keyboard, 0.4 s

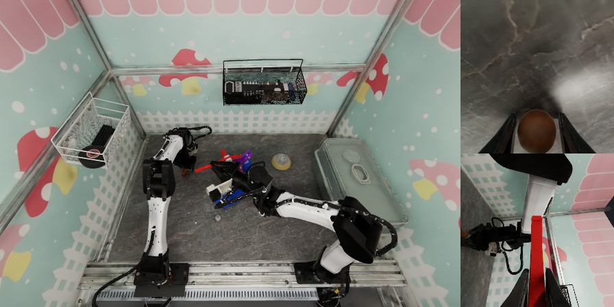R -59 590 419, -85 -5 53, 9 -100 4, 17. L -226 866 597, 2 100 2, 93 -1 -37, 46. Camera 883, 0 78 63, 100 0 0

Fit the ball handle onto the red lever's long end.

R> x11 L> x9
